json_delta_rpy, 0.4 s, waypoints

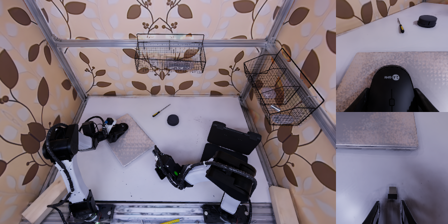R 230 4 23, 57 47 -67, 65 -76 1, 25. L 440 252 33, 62 -70 -35, -76 -65 -3, 58. Camera -127 -54 893, 63 1 -77, 0 -100 -1

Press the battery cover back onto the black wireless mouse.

{"right": {"position": {"x": 0.0, "y": 0.1, "z": 0.1}, "rotation": {"roll": 0.1, "pitch": -0.1, "yaw": 0.0}, "grip": 0.28}, "left": {"position": {"x": -1.4, "y": 0.2, "z": 0.7}, "rotation": {"roll": 0.0, "pitch": 1.0, "yaw": 0.1}, "grip": 0.85}}
